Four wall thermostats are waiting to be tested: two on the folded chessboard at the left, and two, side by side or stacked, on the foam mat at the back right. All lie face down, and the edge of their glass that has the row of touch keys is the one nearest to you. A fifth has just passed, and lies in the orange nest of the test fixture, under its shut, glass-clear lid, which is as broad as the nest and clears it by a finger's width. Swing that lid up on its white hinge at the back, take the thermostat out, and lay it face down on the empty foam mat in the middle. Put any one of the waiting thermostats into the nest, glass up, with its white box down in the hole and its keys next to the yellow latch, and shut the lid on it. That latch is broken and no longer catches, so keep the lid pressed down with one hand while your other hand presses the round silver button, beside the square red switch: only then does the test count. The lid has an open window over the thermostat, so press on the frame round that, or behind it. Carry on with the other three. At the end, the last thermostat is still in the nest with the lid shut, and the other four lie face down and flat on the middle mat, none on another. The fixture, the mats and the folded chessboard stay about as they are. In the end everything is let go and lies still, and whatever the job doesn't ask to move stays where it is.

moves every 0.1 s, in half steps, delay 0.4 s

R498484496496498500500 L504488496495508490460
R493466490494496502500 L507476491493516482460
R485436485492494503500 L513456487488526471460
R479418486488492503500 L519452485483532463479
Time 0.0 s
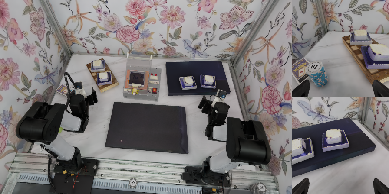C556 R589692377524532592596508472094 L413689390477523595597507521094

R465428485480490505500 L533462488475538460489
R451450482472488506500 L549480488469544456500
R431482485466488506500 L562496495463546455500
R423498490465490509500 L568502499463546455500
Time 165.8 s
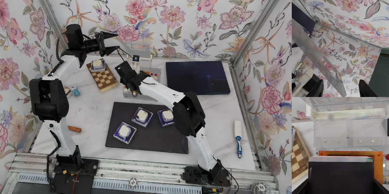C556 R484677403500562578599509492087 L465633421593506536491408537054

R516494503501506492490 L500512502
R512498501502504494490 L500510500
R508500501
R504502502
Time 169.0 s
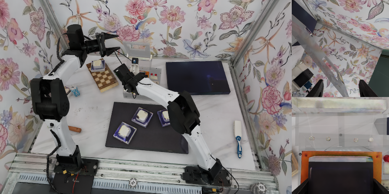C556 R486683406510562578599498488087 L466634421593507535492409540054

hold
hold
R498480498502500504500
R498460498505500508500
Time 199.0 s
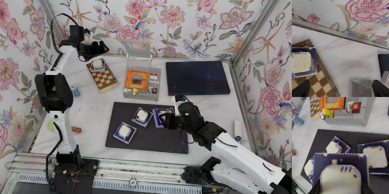C556 R522678341450564558586544525051 L434669440534570563590456500094

R538552477504504466490 L463590513484494533500
R537546481504504470490 L467586508484494529500
R535536485504504476490 L475578508486496523500
R529532490505506480490 L480570505487496521500
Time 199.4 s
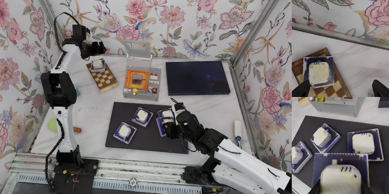C556 R526685334460571558592528529051 L427675448519574565596472504094

R526530494503504482490 L486566499487496521500
R522528496503504484490 L488566497489496521500
R522530498503506484490 L492568495489496521500
R520528497503504484490 L489578493487496519500
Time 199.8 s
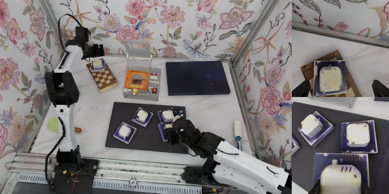C556 R528690332467574559594517531051 L423680450508576564598484507094

R516524499503504486490 L487576489485494517500
R514516501503506492490 L487568491485496513500
R512510503506506494490 L489564489485496511500
R512506503504506496490 L491564487484498507500
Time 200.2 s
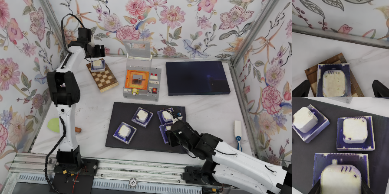C556 R530694331472576558594510532051 L423682451501575566599492508094

R512506503504506496490 L493566486484498505500
R512506503504506496490 L493566486482500505500
R512506503504506496490 L495566484482500505500
R510506501 L495560484482500503500
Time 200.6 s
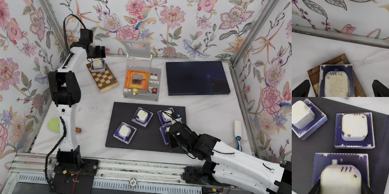C556 R530695330473576559594508532051 L422682452497575566599495509094

R506502502 L497544484486498503500
R504500500 L499522488492500501500
L500506494
hold
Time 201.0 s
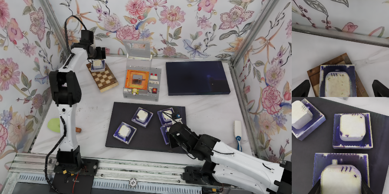C556 R531696331476576560595506531051 L421689451496578563600498509094

L500492500
L500492500
L500492500
L500492502
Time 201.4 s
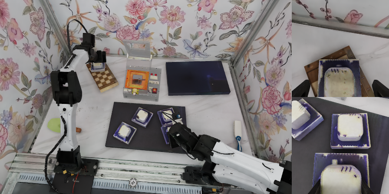C556 R531696331476576561595505530051 L421692450495580560600498510094

L500492500
L500494500
L502492502
L502494502
L502492502
L500492502
L500492502
L500494502
L500494502
L500494502
R502516496494498494490 L498508500498498500500
R502526494491498489490 L496520498494498500500
R502528494489498489490 L496524498494498500500
R500524494491498489490 L496530500494498500482
R500516498493498492490 L498538500494498500482
R498512498496498494490 L498544500492498501491
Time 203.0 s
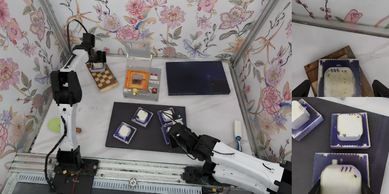C556 R532696331477577560595505530051 L421692450496580560600498509094

R498510500496498494490 L500550500490498501500
R496506500 L500550500490498501500
R496504502496500496490 L498550500492498501500
R494504502 L496544500492498501500
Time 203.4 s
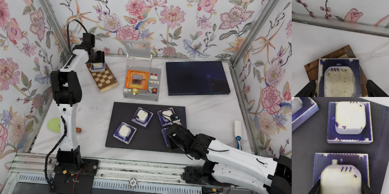C556 R532700330482581556595500530051 L421692449496580560600498509076

R494502502498500498490 L496540502494498500500
R492496505 L498540502494498500500
R492496505 L500536502
R492496505 L498530502
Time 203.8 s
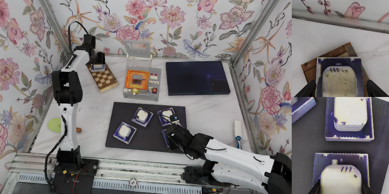C556 R533702329484582555595498530051 L421695449495582558600499509076

R492494505 L498528502
R492494505 L498528502
R492496505 L498526502
R494496502 L498514502
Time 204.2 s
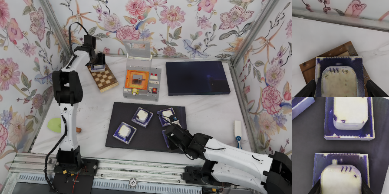C556 R533702329485582554595498530051 L421696449495582557600499509076

R496496502 L498502504
R496496502 L498492504
R496496502 L498492504
R496496502
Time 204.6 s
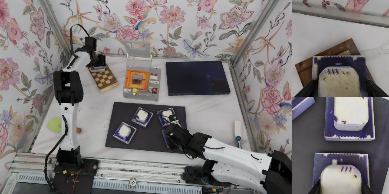C556 R533702330485583554595497530051 L421701449495584554600499510076

R496496502
R496496500
R496496500
hold
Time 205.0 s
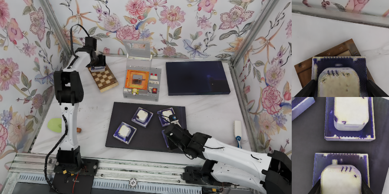C556 R532702330485582554595498530051 L421700449495583555599499510076

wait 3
R500500500500500500540 L500500500500500500460
R500500500500500500540 L500500500500500500460
R502500500498498500531 L500500500500500500478
R508508495498498496505 L502500500500502498484
R508510493 L502500500500502498484
R508510493 L504500500500502498484
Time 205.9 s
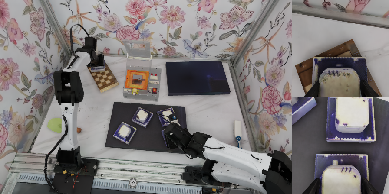C556 R531701331483582555595499530090 L421700449494583555599500511052

R510510495
R510510495
R508486495505500508500 L502478500504502500490
R506464496514500521500 L502456500508502499490
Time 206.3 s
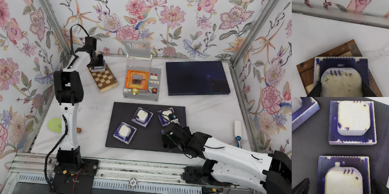C556 R531701331483581555595499531093 L421700449494583555599500511052

R500432502509502535500 L510420493509502481490
R497416508499502540500 L515386485507504465490
R486418529487502543500 L533364463508504449490
R469414542483498547500 L546346444512504443490
R468446528487494535500 L537366453513502457490
R460456531488490533500 L544388449511502459490
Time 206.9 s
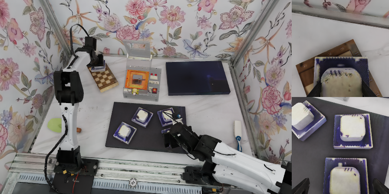C556 R531691331471574561595514529093 L422699449499584554599495510052

R455456539493490537500 L548416448509502459490
R456446551497494538500 L546444442505502462490
R453434564501496544500 L550434440507502457490
R447434566500496548500 L554416446515502455490
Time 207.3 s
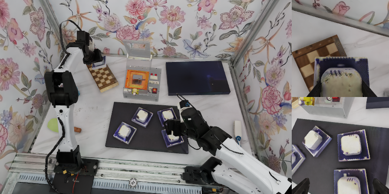C556 R529683338459573555591534523093 L428682441520580556595470509052

R453436566499496546500 L553408452519504458490
R451434568500498548500 L557404452521504456490
R449430570500498550500 L560406449521504454490
R453432566499498546500 L557416452517504457490
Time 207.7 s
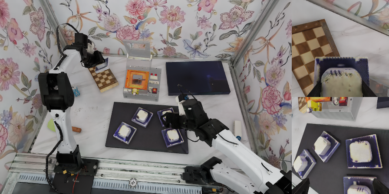C556 R526679345450569552586547520093 L433682432532579552589456512052

R455430569500500548500 L560416447515504455490
R455428573500500548500 L564414445517506453490
R459434567499500546500 L560420445517506457490
R459432571499500546500 L562416443517506455490
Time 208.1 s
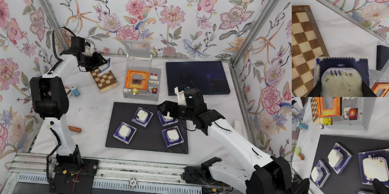C556 R520674355438561550576563516093 L439676423546570554579440512052

R459428571500502548500 L564412443519506453490
R463430569501502544500 L558418446517506455490
R461428571501502546500 L560416443517506455490
R461428573500502548500 L562412443519506453490
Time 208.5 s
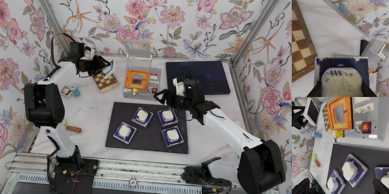C556 R515668366428549549561578511093 L448670413559559555564424511052

R465432569499500544500 L556418446517506457490
R459432565499502546500 L564418445519508455490
R451430564500502548500 L568416449519506453490
R452436558501502544500 L563422453519506455490
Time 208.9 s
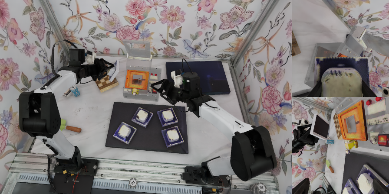C556 R510664374422539549548588507093 L455666405568547556550414512052

R447442548501500542500 L561424461519506457490
R444446532503498538500 L554424474519504460490
R444450524502498534500 L549430478519502464490
R453454521504500530500 L541432481520500470490
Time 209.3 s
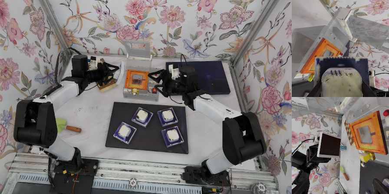C556 R504659386417524551528596500093 L466662396578532554531405511052

R463458521504502526500 L531438484520498474490
R473464520506504522500 L519444491518496479490
R477468518505504518500 L512450493517496481490
R479472516505504516500 L512456495517496481490
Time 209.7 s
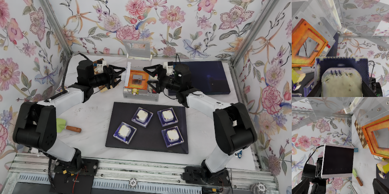C556 R497656388414515549517599498093 L473659393582521553518402510052

R479474514505504516500 L514462495515498481490
R477476512505502516500 L516470495515498481490
R477478512505502516500 L516474497513498481490
R483480511505502512500 L508474497513498485490
